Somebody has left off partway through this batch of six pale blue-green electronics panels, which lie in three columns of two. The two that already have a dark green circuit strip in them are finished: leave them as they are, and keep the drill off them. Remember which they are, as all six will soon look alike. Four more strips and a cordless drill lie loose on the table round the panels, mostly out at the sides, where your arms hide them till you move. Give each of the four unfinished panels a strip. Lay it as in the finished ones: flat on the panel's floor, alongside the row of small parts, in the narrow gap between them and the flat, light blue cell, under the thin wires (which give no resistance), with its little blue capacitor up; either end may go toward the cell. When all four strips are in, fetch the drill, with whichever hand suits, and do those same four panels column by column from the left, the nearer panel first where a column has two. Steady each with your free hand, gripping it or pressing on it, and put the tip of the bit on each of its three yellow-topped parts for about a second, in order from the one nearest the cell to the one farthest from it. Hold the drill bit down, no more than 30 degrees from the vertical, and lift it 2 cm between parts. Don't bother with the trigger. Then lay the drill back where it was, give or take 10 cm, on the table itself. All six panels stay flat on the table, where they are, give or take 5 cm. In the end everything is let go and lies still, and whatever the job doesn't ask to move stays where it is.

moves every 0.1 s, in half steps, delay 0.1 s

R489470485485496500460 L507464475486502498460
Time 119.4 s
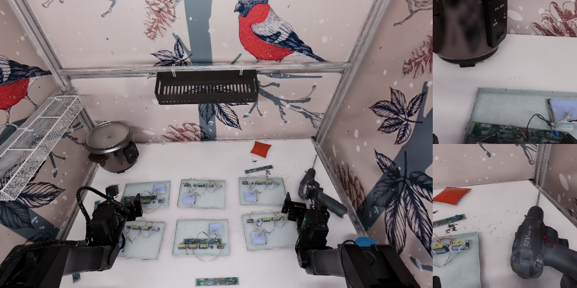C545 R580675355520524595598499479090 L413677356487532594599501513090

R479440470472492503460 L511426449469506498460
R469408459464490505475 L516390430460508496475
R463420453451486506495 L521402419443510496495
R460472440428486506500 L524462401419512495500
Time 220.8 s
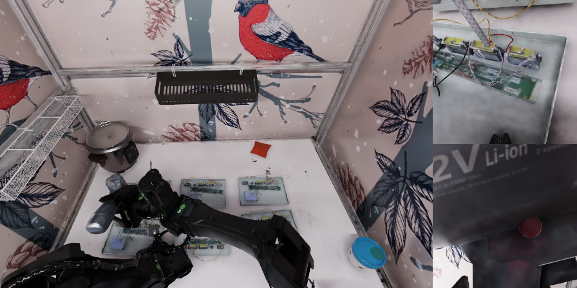C545 R422633322402519507515593465047 L442697317461561569592526529000

R531350483518500534490 L502524486486500496500
R531352483518500534490 L502524486486500496500
R531354483518500534490 L502524486486500496500
R533356484519500532490 L502524486486500496500
R533358484517500531490 L502524486486500496500
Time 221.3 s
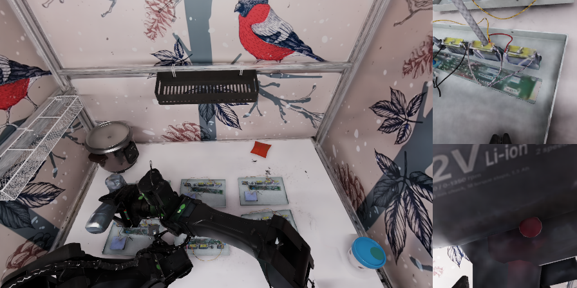C545 R422633322402517508514593466047 L442697317461561569592527529000

R533360484517500529490 L502524484486500496500
R533360484517500529490 L502524484486500496500
R533362484517500529490 L502524484487500495500
R555358481517502529490 L500524485486500496500
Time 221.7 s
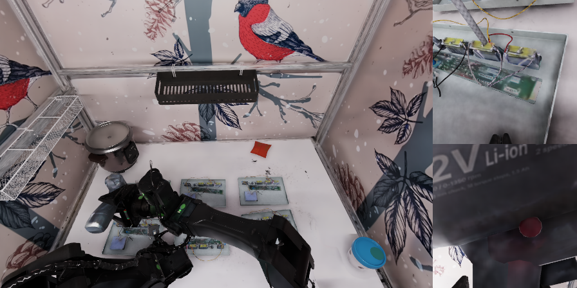C545 R423630322402516508513593467047 L442697317461561569592527529000

R569366483516504527490 L500524485486500496500
R564390486512504524490 L502524484486500496500
R546430498510504517490 L502524484486500496500
R531468508506504510490 L502524486487500495500
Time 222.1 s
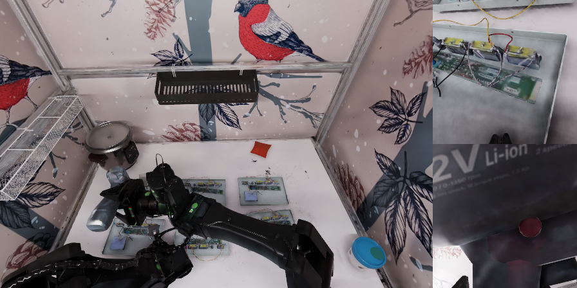C545 R431617318401509509506595470047 L442697317460561569592527529000

R520494509 L500524485487500495500
R510506509500502500490 L502524486486500496500
R505500505 L502524484486500496500
R501490502503500505490 L502524484487500495500
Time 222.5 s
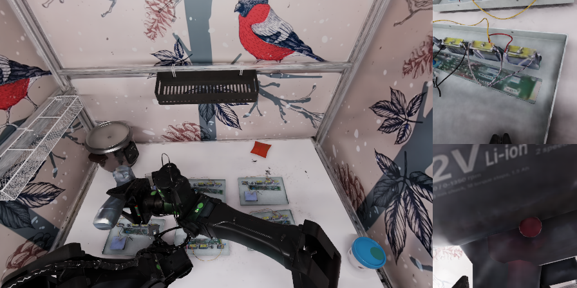C545 R433620320401512510508595469047 L442697317460561569592527529000

R499492504503500505490 L502524484487500495500
R499496504501500502490 L500524485486500496500
R497502505 L502524486487500495500
R495506505502500501490 L502524484487500495500
R497506505 L502524484487500495500
R497506505 L502524484486500496500
R497506505 L502524486486500496500
R495506505 L500524485486500496500
R497506505 L500524485487500495500
R497504505 L502524484487500495500
R497504505 L502524484487500495500
R497504505 L502524484486500496500
R495504503 L500524485486500496500
R495504503 L500524485487500495500
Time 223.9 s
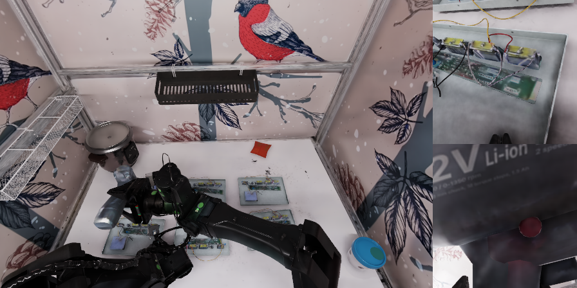C545 R433620320401512510508595469047 L442697318460561569592527529000

R494504500 L502524486487500495500
R496502501 L502524484487500495500
R496498499 L502524484487500495500
R498492499 L502524484487500495500
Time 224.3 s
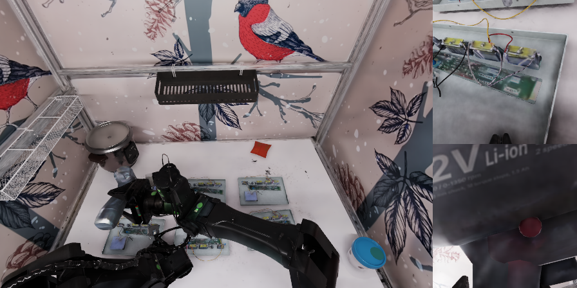C545 R433622320401513510509594468047 L442697318460561569592527529000

R499488498 L502524484486500496500
R500488500 L502524486486500496500
R493508504499500502490 L500524485487500495500
R487526509497500497490 L500524485487500495500
R487526509 L502524484487500495500
R485530509497502497490 L502524484486500496500
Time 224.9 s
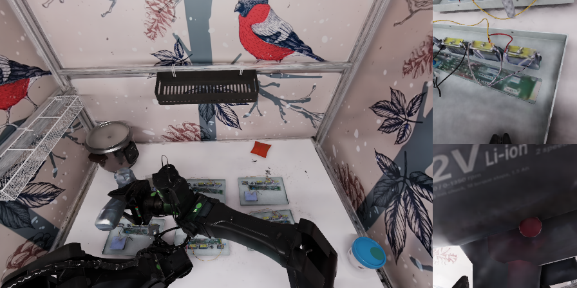C545 R432626321402516510512594467047 L442697318460561569592527529000

R490522508498502499490 L502524484487500495500
R492514508500502500490 L500524485487500495500
R492508506 L500524485487500495500
R492508506499502502490 L502524484487500495500
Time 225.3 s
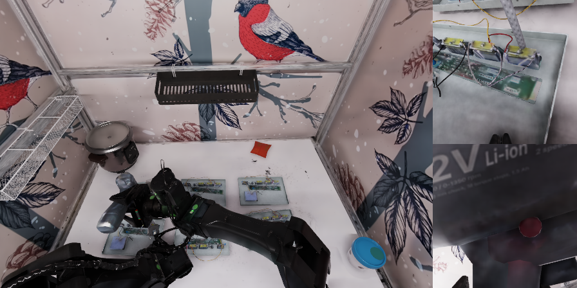C545 R431632322402519509515593466047 L442697318460561569592527529000

R492508506 L502524484487500495500
R495508505498502499490 L502524484487500495500
R497510505 L500524484486500496500
R497516505497502497490 L500524484486500496500
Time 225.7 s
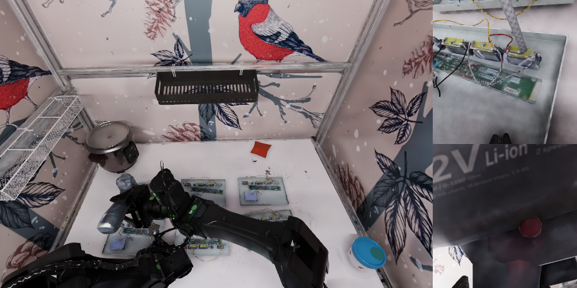C545 R430633322402520509516592465047 L442697318460561569592527529000

R497518503 L500524484486500496500
R497518503 L500524485487500495500
R497516503 L500524485487500495500
R497516505 L502524484486500496500
R497516505 L502524484486500496500
R497516505 L502524484487500495500
R497516503 L500524485486500496500
R497514503 L500524484486500496500
R497514503 L500524484487500495500
R497512503 L500524484486500496500
R497510503 L500524484486500496500
R497510503 L500524484486500496500
R498508501 L500524484486500496500
R496478501500500500490 L500524484486500496500
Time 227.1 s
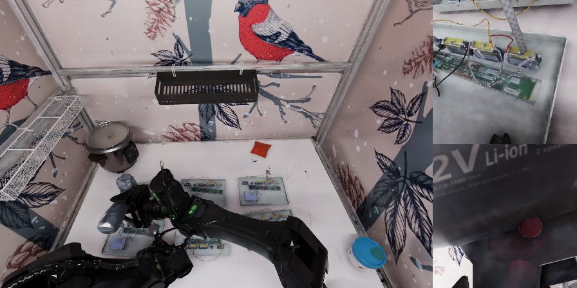C545 R430633322402520510515592465047 L442697318460561569592527529000

R496448501499500502490 L500524484486500496500
R498418501501500504490 L500524485486500496500
R502418499502500507490 L500524485486500496500
R507372496507500512490 L500484485486500496500
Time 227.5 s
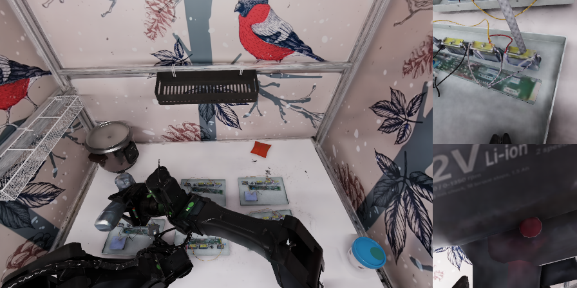C545 R428632323403523510518591462047 L442697318460561569592527529000

R507330496510500517490 L501444488487500495500
R509340496512500518490 L501446488487500495500
R514366493511500520490 L502426499
R520410489509498515490 L496422501497500505500
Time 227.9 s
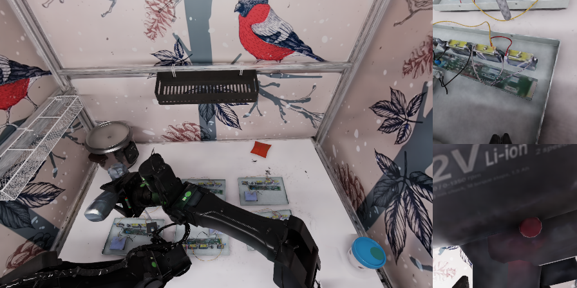C545 R427618325402519511514592464047 L443691316464567565593524528000

R520442487506498508490 L493416502498500506500
R518442486506498508490 L495434505
R518436486508498510490 L491460502
R518434488509498513490 L489480501
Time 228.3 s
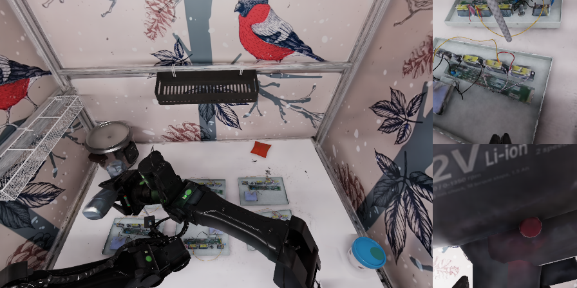C545 R427620324403522510516591463047 L443683316463567564593525527000

R517432490509498513490 L495482505
R539434510511508515490 L500482506
R560438530514518516490 L502480509
R578446549516526517490 L504482509
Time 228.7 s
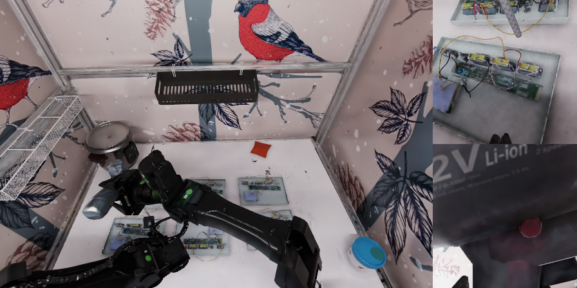C545 R430616324403520511515592464047 L442683315462568563592528526000

R563464554514526516490 L504484507
R555482566515530514490 L524488525505502497500
R553498567513532512490 L545490543505502495500
R560508569514532510490 L563492560506504493500
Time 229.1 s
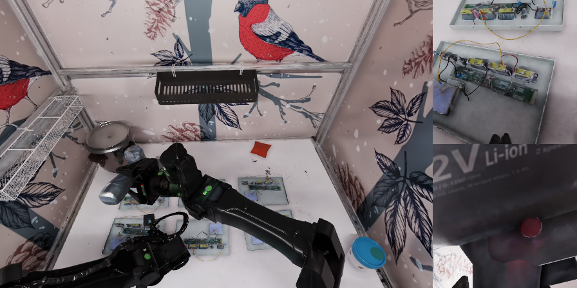C545 R441611332404514525505594467047 L444680318463567564593525527000

R548504554512526509490 L553500549506504493500
R553492559515528512490 L555502550504506491500
R559480561519530515490 L563502554505506489500
R568474563520532518490 L575500563505506487500
